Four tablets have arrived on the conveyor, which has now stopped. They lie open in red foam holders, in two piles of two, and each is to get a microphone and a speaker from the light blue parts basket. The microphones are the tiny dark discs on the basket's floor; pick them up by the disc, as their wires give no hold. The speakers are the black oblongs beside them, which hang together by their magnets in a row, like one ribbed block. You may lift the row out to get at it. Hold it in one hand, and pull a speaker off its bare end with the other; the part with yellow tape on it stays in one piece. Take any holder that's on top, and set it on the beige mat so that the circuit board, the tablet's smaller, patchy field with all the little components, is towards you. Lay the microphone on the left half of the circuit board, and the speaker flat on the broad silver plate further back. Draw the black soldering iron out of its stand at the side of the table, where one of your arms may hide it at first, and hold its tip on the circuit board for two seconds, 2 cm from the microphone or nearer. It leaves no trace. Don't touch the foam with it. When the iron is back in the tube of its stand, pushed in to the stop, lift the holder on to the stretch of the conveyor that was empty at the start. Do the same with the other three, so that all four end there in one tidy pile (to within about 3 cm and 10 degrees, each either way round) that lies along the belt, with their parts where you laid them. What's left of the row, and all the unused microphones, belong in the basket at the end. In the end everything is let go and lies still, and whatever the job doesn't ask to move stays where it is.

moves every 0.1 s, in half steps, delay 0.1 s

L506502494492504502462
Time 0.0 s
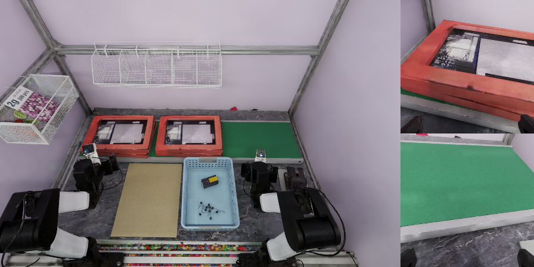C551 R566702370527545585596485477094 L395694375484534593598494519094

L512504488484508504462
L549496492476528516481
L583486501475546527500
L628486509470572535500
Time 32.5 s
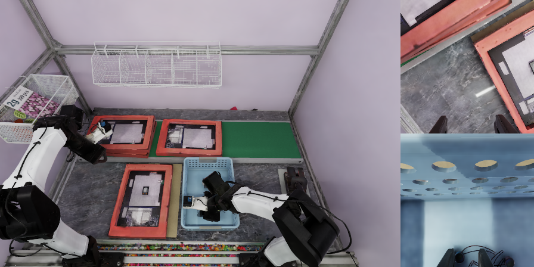C551 R498715321448586503502498600021 L404674360513597521586500450047

R502498489495496497500
R499488490496496500500
R495488492
R492490498499498502500
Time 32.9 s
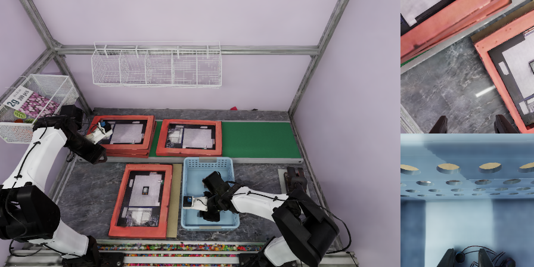C551 R499715319449586500501501600021 L404674360513597521586500450047

R493496503502500501500
R499506502500500500500
R496504502
R496502502
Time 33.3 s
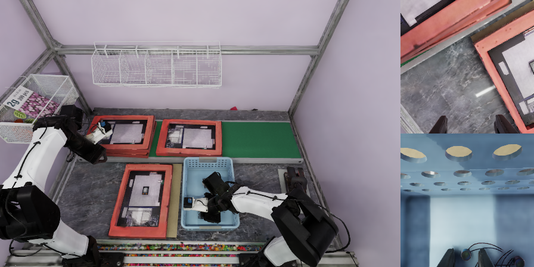C551 R499716319450586499501501600021 L404674360513597521586500450047

hold
hold
hold
R502502501501500498486
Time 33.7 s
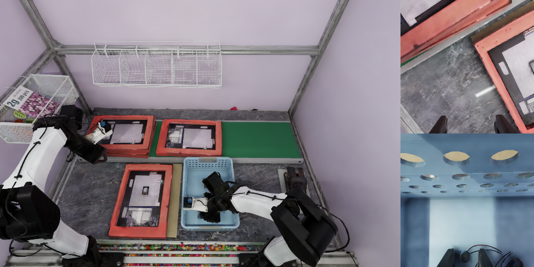C551 R499716319449586500501501600021 L404674360513597521586500450047

R502502501501500498486
R503502499501500498494
hold
hold
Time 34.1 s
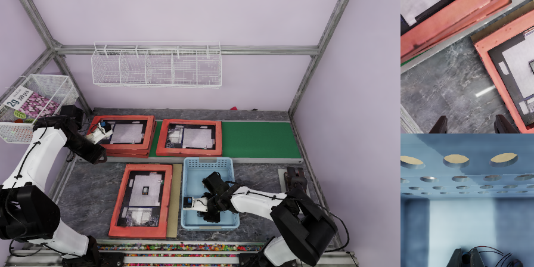C551 R499716319449586500501501600007 L404674360513597521586499450047

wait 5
R506492494498500496500
R510482487497500493500
R507452488
R504424493500500500500
R492420509503502507500
R483432520505502510500
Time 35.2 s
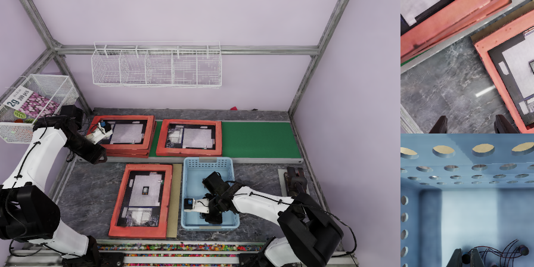C551 R500710318452588499501501600007 L404674360513597521586499450047

R486458515501502505500
R491472511
R490474513501502505500
R488476512502502508500
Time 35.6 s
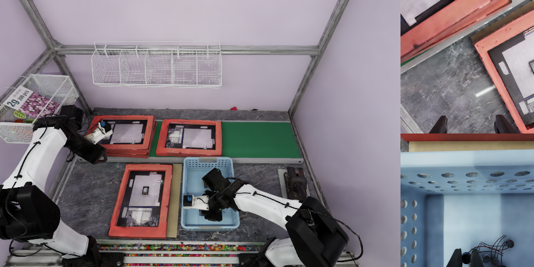C551 R500708318453588499501502600007 L404674360513597521586499450047

R486474515504502509500
R485474514504502509500
R486476512504500509500
R489480507502500508500
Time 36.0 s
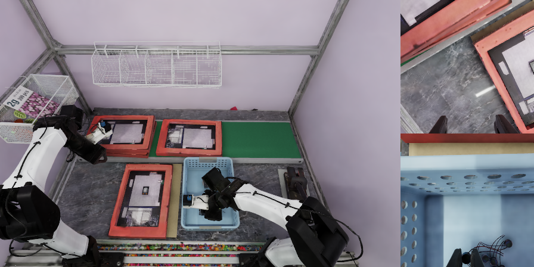C551 R500706319452588500501501600007 L404674360513597521586499450047

R493488503
R495492501
R496494500
R496496500
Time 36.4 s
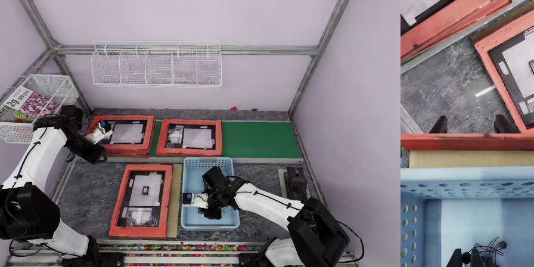C551 R499705319451587500501501600007 L404674360513597521586499450047

R497496501
hold
hold
hold
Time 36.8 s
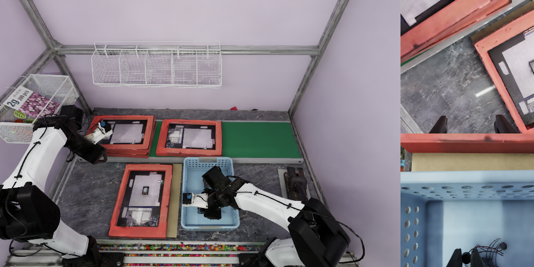C551 R499705319450586500501501600007 L404674360513597521586499450047

hold
R509488493496502495500
R516478484490504489500
R497438489492506490500
R480408495495510492500
R422420502499508497500
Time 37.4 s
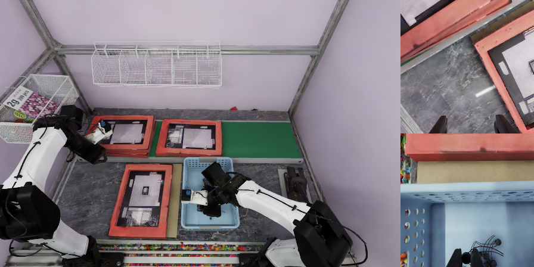C551 R496695320449586500502501600007 L404674360513597521586499450047

R381450501503508499500
R360512493499506495500
R357552494496506491500
R359564497499508490500
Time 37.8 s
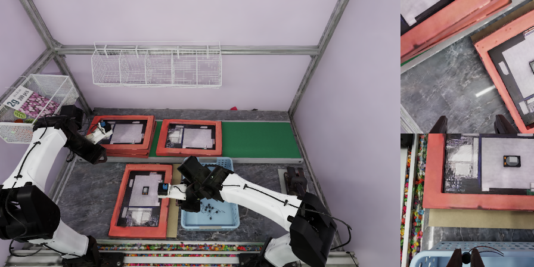C551 R474688318447585499499501600007 L404674360513597521586499450047

R356558500502506492500
R353552500503506495500
R352554498503504495500
R364562498504504498500
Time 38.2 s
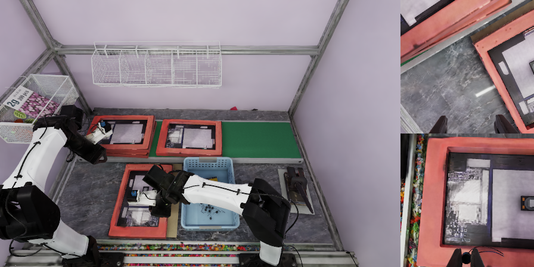C551 R449695317448585497497502600007 L404674360513597521586499450047

R375568498504502498500
R425572501504502498500
R462572505505504499500
R498570503504504493500
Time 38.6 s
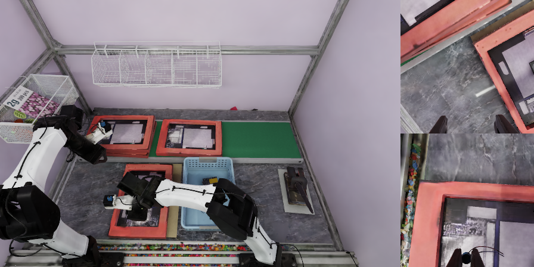C551 R433702316447585496495501600007 L404674360513597521586499450047

R509570501503504490500
R513566498503504488500
R514562497501504487500
R513552498502504489500
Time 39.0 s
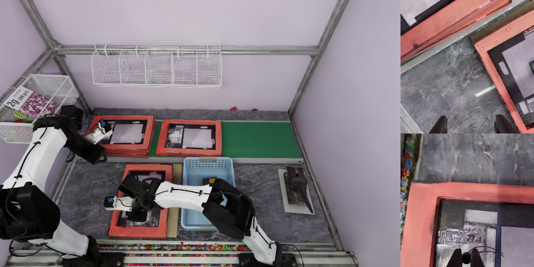C551 R433706316447584497496501600007 L404674360513597521586499450047

R511548497502502489500
R512546496502502489500
R512546496502502489500
R512542496502502489500
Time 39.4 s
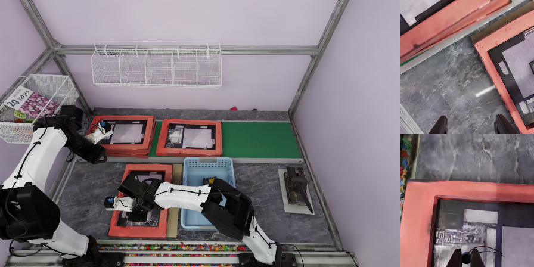C551 R433708317448585498496500600007 L404674360513597521586499450047

R508528495500502493500
R503510499
hold
hold
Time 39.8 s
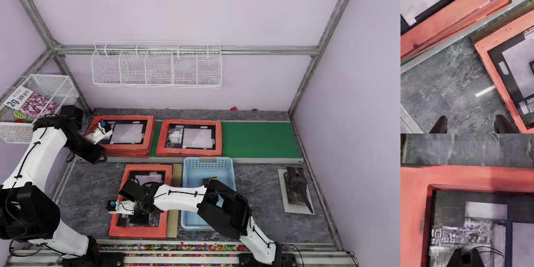C551 R434712316451587498497500600007 L404674360513597521586499450047

hold
hold
R503496499500500500529
R504496498499500497529
R509488496498500496517
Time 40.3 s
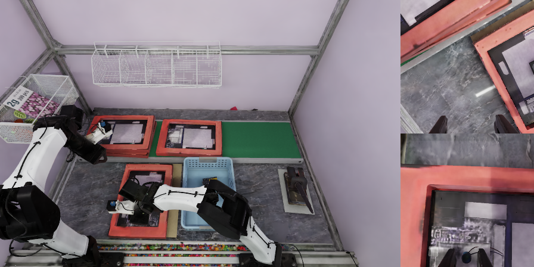C551 R434712316451587498497500600035 L404674360513597521586499450047

R515480495497500493500
R513424494499500497500
R513370494501498503500
R528340519504502509500
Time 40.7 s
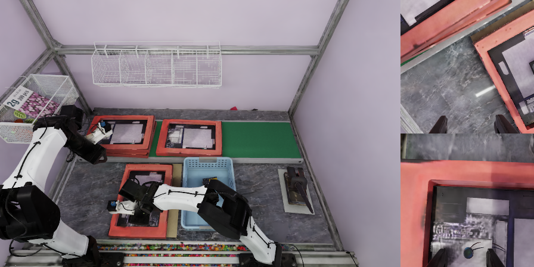C551 R436710315454589497497502600035 L404674360513597521586499450047

R540326542507508516500
R577366574508514514500
R606414603507520509500
R630454610503520502500
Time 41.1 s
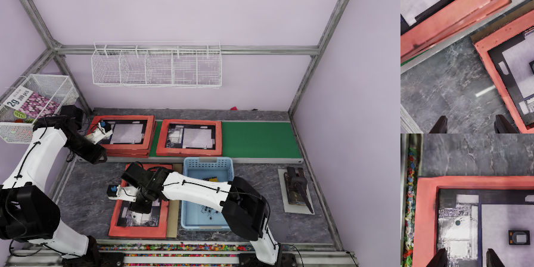C551 R444688326447584505506498600035 L404674360513597521586499450047

R636474600499520497500
R630470590498516499500
R626462585499514502500
R626456585501516503500
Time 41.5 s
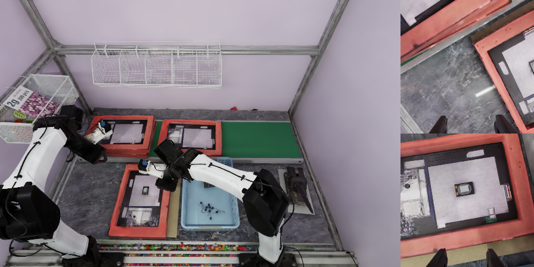C551 R467687345451586513523498597035 L404674360513597521586499450047

R630458583502516504500
R637462568502518504500
R643464553502518504500
R651466532502520504500
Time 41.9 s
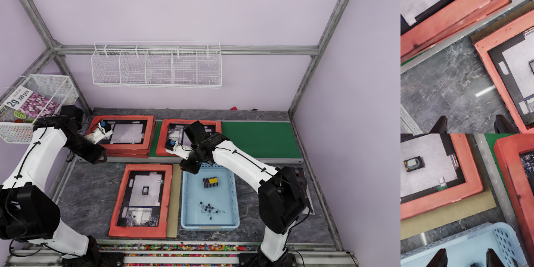C551 R490684361454586522539497592035 L404674360513597521586499450047

R653464517502520504500
R655468502502520504500
R652470495501520505500
R653474489501520505500
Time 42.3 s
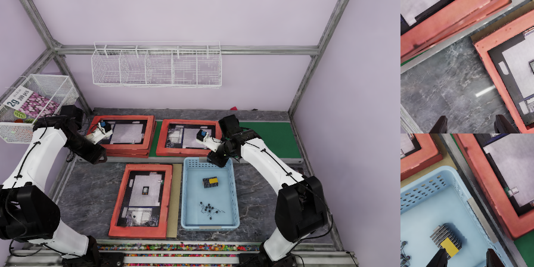C551 R518681366459586531555496584035 L404674360513597521586499450047

R653474486501522505500
R649476473504524505500
R646478459504524505500
R637480438505526503500
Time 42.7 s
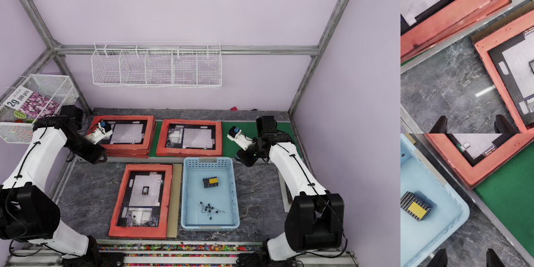C551 R546680365466585539571496570035 L404674360513597521586499450047

R631482425507526504500
R622486410507528504500
R617488402507530504500
R606492393508532502500
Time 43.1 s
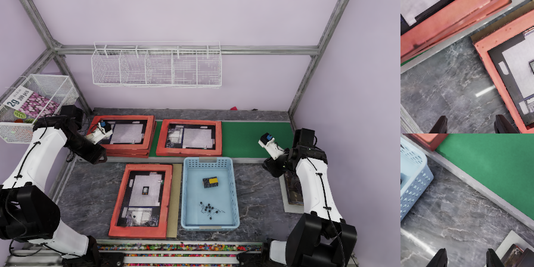C551 R572679352477584549586493551035 L404674360513597521586499450047

R597494385510534503500
R579500375511538502500
R566502370513540501500
R548506370513540501500
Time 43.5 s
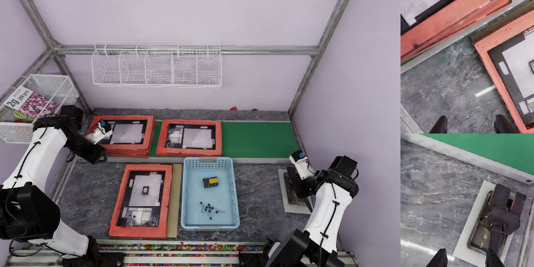C551 R591680332495583556597490523035 L404674360513597521586499450047

R539508376513538498500
R522508408511530502500
R511506439508520502500
R496500476507504504500
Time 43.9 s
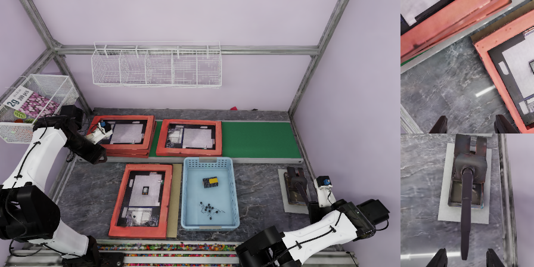C551 R601682313512581557599488495035 L404674360513597521586499450047

R486494496507496504500
R481492505507494504500
R483492506507494504500
R484492504507496504500
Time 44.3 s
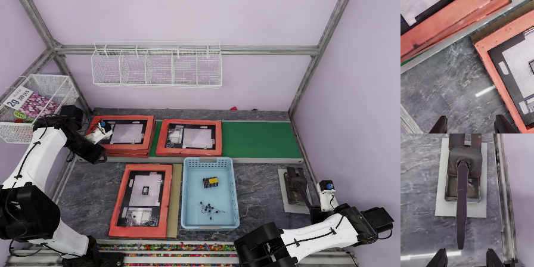C551 R601682312513581557599488495035 L404674360513597521586499450047

R484492504507496504500
R486494503505496503500
R489494503
R495496501
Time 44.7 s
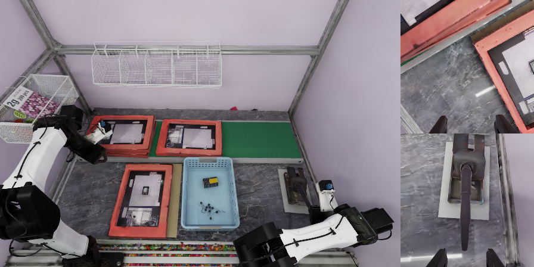C551 R599682312511580559599489497035 L404674360513597521586499450047

hold
hold
hold
hold
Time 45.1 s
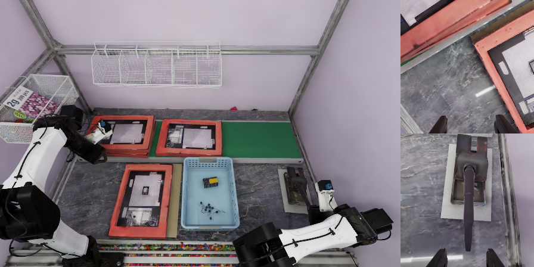C551 R599682313510579560599490497035 L404674360513597521586499450047

R520504510501508494500
R535510519503514490500
R537532539503516490500
R535552554502514492500
R526556550500510496500
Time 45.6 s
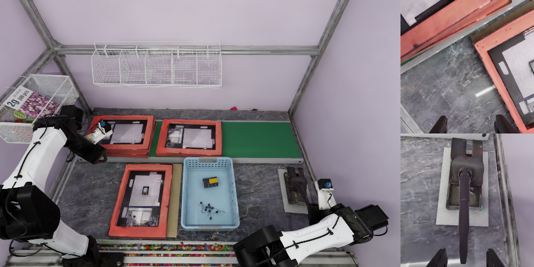C551 R600686318511578562599489496035 L404674360513597521586499450047

R525552540498510496500
R520540526497508498500
R510536518496504500500
R511524509497504498500
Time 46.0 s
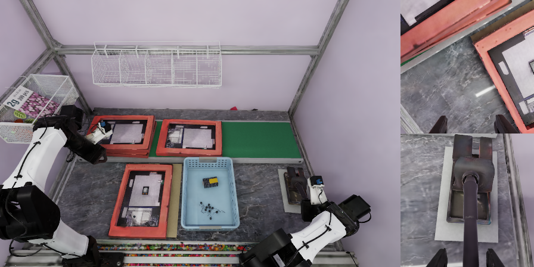C551 R600693323510578561600491496035 L404674360513597521586499450047

R511516504495504497500
R513510501496506495500
R512508500496506495500
R512508500495506497500
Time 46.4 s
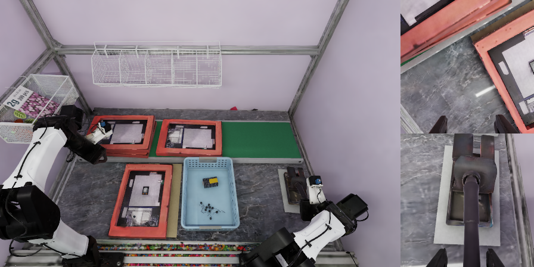C551 R600694323510578561599491496036 L404674360513597521586499450047

R510508499497504498500
R507508500
R505506499
R503504499
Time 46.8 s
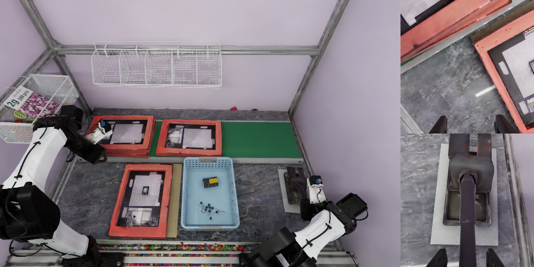C551 R601695323512579560599490494036 L404674360513597521586499450047

hold
hold
hold
hold
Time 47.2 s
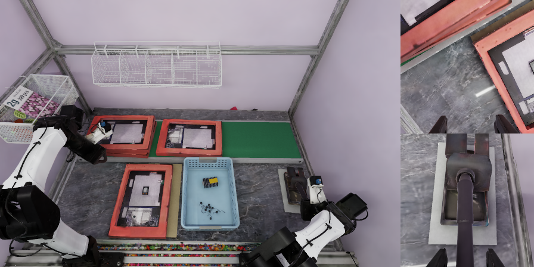C551 R601695323512579560599489494036 L404674360513597521586499450047

R497500501500500500464
R496500500500500500464
R497500501500500500486
R498500499500500500487
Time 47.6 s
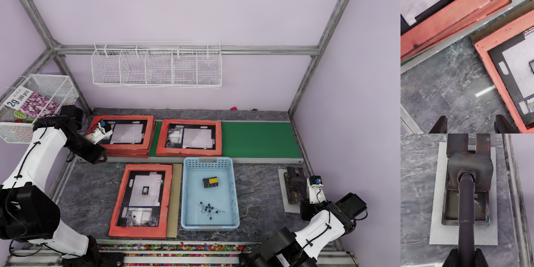C551 R601695323512579560599490494014 L404674360513597521586499450047

R498500499500500500487
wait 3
R488496486499496502490
R477494472497492505490
R475484460497490505490
R474478454500490504490
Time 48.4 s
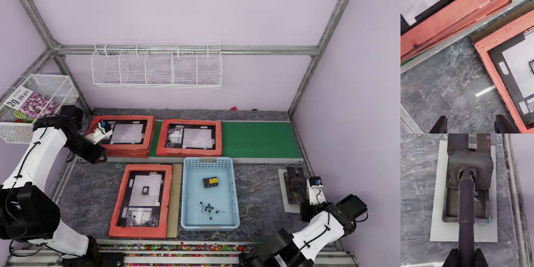C551 R600694321513579560599489494014 L404674360513597521586499450047

R475474452500490504490
R476470455500488504490
R476468458500488504490
R476466458501488503490
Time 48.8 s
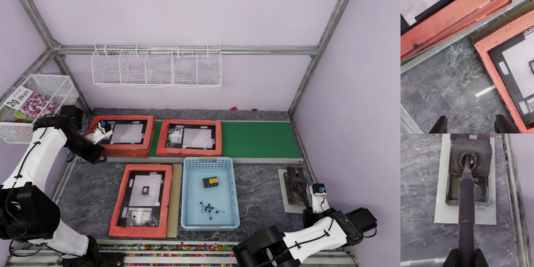C551 R599692314512580559599489494014 L404674360513597521586499450047

R476466458501492505490
R477466456502496508490
R477448477498496511490
R478432498495496513490
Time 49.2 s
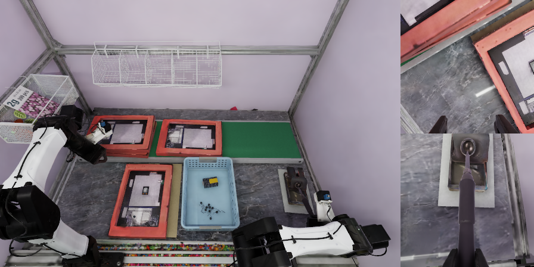C551 R598688305511581557599492492014 L404674360513597521586499450047

R466422557486478515490
R451428597479464520490
R425438621473456521490
R418448617472460520490
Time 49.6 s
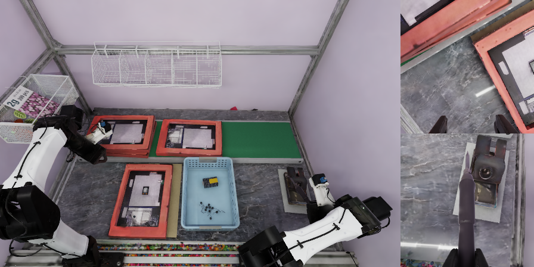C551 R591676320493585552598497519014 L404674360513597521586499450047

R404454601472466511490
R395452593476470504490
R382456581478472501490
R377460573479472499490
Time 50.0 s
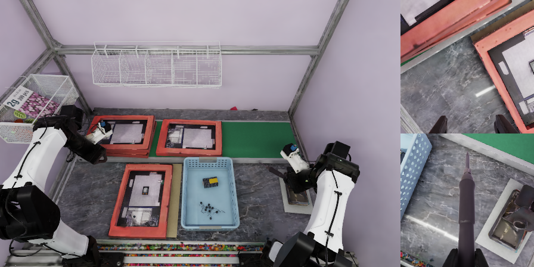C551 R574670337478590538590503543014 L404674360513597521586499450047

R368466556481474496490
R363466546485476493490
R356470526490478494490
R355470516492480493490
